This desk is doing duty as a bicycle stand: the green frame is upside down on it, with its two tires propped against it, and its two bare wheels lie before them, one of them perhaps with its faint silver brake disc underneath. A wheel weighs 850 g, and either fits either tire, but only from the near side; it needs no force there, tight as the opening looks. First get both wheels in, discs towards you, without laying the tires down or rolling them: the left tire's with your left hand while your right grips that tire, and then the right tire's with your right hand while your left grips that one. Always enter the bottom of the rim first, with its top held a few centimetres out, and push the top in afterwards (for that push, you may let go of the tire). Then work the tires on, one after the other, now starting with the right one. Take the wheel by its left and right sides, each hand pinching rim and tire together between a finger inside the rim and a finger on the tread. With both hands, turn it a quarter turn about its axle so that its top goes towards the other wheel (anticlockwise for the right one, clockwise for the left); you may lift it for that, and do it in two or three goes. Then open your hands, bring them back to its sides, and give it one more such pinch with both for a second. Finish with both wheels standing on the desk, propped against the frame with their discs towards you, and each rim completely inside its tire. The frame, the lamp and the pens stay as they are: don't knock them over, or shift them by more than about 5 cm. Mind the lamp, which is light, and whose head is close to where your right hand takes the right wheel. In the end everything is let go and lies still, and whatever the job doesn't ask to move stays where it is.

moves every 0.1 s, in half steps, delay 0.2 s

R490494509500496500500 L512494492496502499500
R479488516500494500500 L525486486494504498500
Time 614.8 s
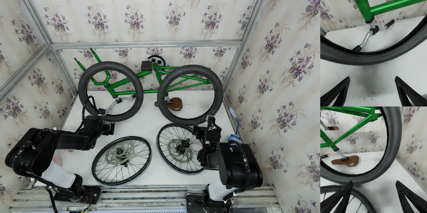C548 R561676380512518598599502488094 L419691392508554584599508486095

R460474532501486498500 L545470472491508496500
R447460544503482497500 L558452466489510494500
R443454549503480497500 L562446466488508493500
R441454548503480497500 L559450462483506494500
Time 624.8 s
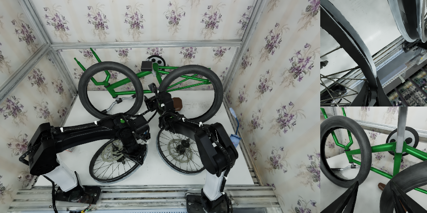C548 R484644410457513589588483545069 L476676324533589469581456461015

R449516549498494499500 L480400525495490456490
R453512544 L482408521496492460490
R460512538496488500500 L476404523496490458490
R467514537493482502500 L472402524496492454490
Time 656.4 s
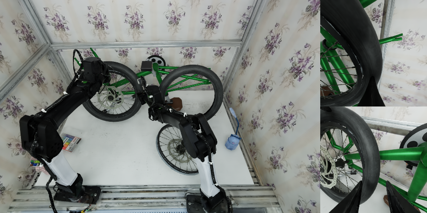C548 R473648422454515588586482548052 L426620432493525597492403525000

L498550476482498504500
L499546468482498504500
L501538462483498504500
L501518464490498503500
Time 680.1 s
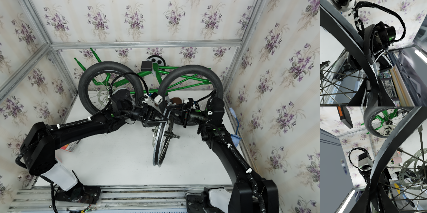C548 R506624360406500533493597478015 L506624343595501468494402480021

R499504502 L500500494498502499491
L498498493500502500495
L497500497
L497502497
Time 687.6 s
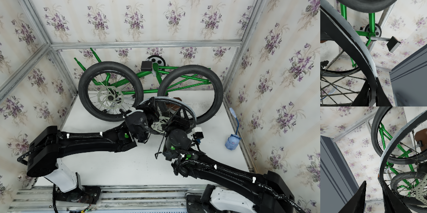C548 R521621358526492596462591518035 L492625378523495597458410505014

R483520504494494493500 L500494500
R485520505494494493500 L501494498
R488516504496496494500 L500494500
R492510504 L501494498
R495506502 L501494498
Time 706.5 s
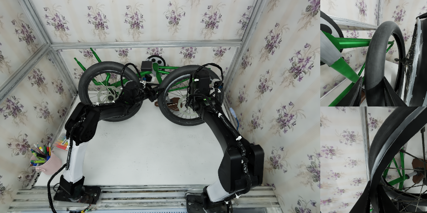C548 R543618410512519597498598481015 L503647422585501553553495415043

R507530522 L499518504
R506526517 L499518502
R505518508 L499520504
R507514505 L499520504
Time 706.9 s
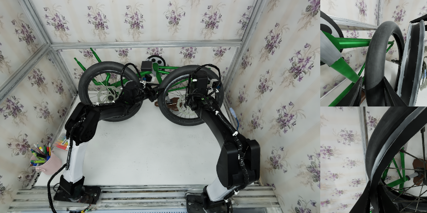C548 R543621413512519597498598481015 L503647422585501553553495415043

R506514500 L499518502
R506514500 L499518502
R506516500 L499520502495498502490
R506518500 L499520504495498502490
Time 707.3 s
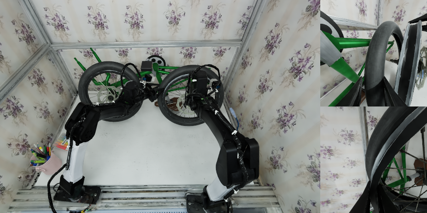C548 R543620413512518598498598482015 L503647422585501553553495415043

R507520503 L499518504
R507520505 L499518504494498504490
R503526510 L499518502494498504490
R501532513 L499518502494498504490
R500534517 L499518502494498504490
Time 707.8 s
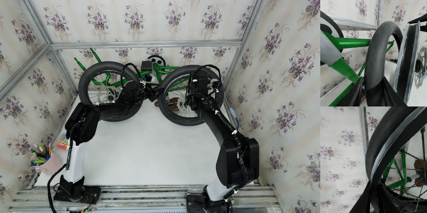C548 R544621414513518598498598482015 L503647422585500553553495415043

R500534517 L499518502494498504490
R501530515 L499518502494498504490
R500526513 L499518502
R498524512 L499518502
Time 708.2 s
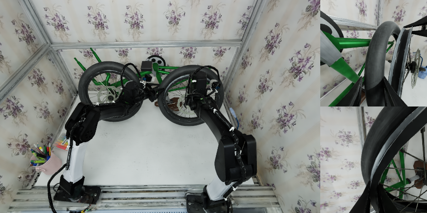C548 R544625417513519597498598481015 L503647422585500553553495415043

R498524510 L499516502
R497522507 L499514502
R497522507 L499514502
R500520506 L499514502
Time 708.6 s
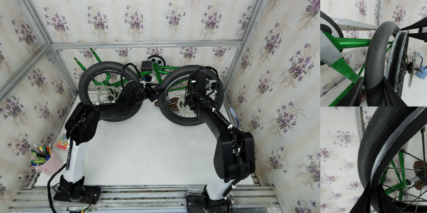C548 R544626418513519597498598482015 L503647422585500553553495415043

R498518506 L499514502
R499516504 L499514502
R499514504 L499514502
R499514504 L499514502
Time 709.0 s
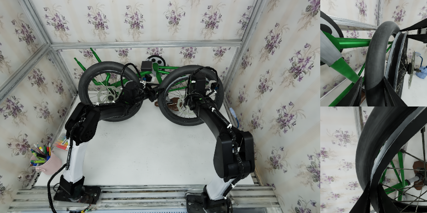C548 R544627418513519597498598481015 L503647422585500553553495415043

R499514504 L499514502
R499512504 L499514502
R499510504 L499514502
R499512504 L499514502
R499510502 L499514502
R499510502 L499514502
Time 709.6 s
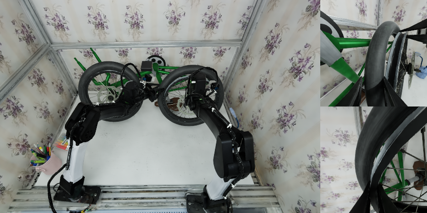C548 R544627418513518597498598482015 L503647422585500553553495415043

R499510502 L499514502
R499510502 L499514502
R499510502 L499514502
R500510500 L499514502
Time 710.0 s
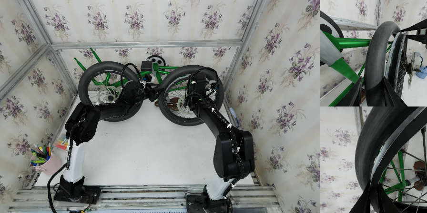C548 R544627419513518598498598482015 L503647422585500553553495415043

R500510500 L499514502
R500510500 L499514502
R500508500 L499514502
R500508500 L499514502
R500508500 L499514502
R500508500 L499514502
R500508500 L499514502
R500508500 L499514502
R500508500 L499514502497498503514
R500508500 L499514502497500503512
R500508500 L499514502497500503511
R498508499 L500482496506504496500
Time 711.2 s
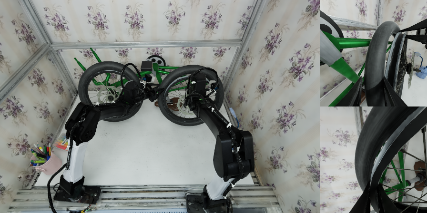C548 R544627419513518598498598482015 L502652423583506555555492417053

R494508498 L500468494510504495500
R496508499 L501468492510504495500
R496508499 L495468485510504495500
R496508499 L489466479510504495500
R496506499496500499536 L477466470508504495500
R498506499496500499536 L472458466508504495500
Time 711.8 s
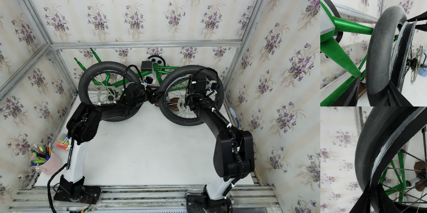C548 R545627419513517598498599483019 L502656422583509554555491417054

R501510498496502499527 L469442469514504492500
R501522496490502498500 L469426475517504489500
R501526496487502500500 L472420483519502490500
R501526496487502500500 L475418486519502488500
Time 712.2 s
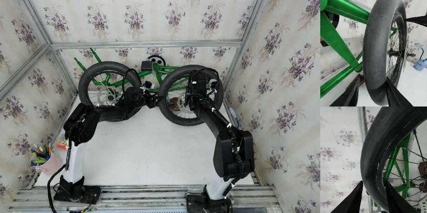C548 R544624419512514598498599487049 L499660418583513553555488417054

R503524497490502498500 L478420485519502488500
R503516497492502499500 L476424485519504488500
R501510498 L474426484519504488500
R501506498 L478424485519504488500
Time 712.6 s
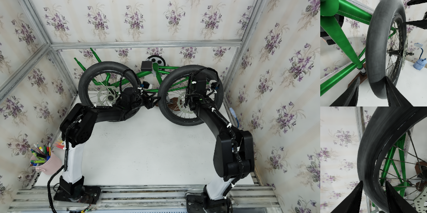C548 R545627419513518598498598482049 L496660416583514554556488418054

L483420487519504488500
L489418489521504489500
R499496502 L493420491521504489500
R497496501 L493424491519504488500
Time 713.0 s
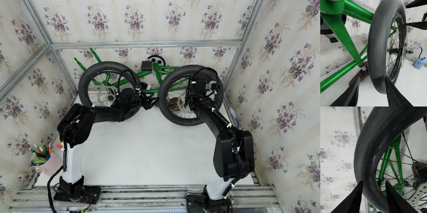C548 R545628419514519597499598481049 L494659416583514554556488418054

R497496501 L492426493519504488500
R497496501 L492424493519504488500
R499496502 L494432493519504490500
L496452494514502492500
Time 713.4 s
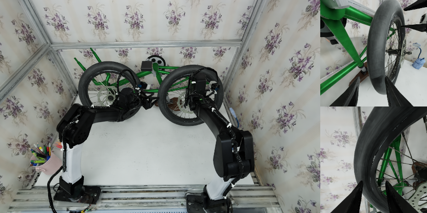C548 R545628419514519597499598481049 L494656415584511554555489417054

L499480497506502496500
hold
L499512502
L499512502
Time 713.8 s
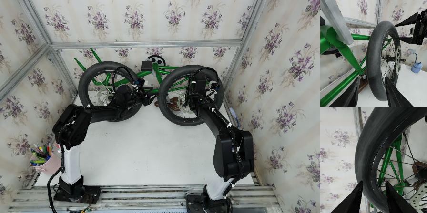C548 R545628419514519597498598481049 L494648415585503553553493416054

L499512502
L501512503
L499512502
L499512502
L499512502
L501510503
L501510503
R500500500500500500460 L501510503
R500500500500500500460 L501508503
R500500500500500500469 L501508503
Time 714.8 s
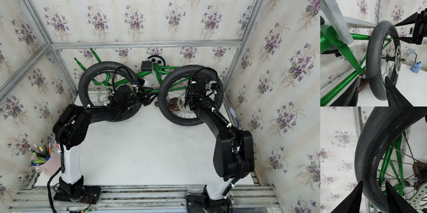C548 R545628419514519597498598481031 L494648415585504553553493416054

R500500500500500500490 L501506503
L502506501
L502504501
hold
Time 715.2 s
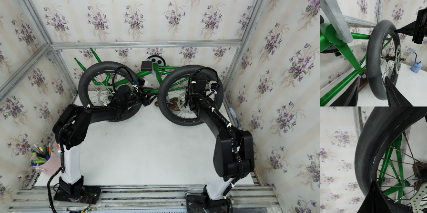C548 R545628419514519597498598481000 L494649415585504553553492416054

R499500502497498501500
R500500504
R500502513490496505500
R502510518481494506500
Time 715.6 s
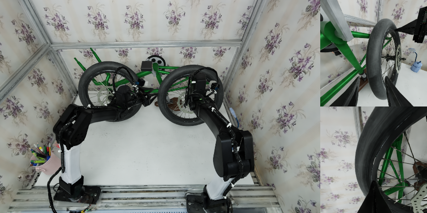C548 R544626419513518598498598482000 L494650415585504553553492416054

R500516522474492507500
R506526519469492508500
R508532514472494507500
R510528514478496507500
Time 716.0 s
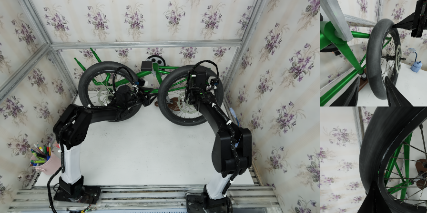C548 R543624422510525596496597475000 L494650415585504553553492416054

R507522509487498506500
R509516505492498504500
R509516505
R509516504
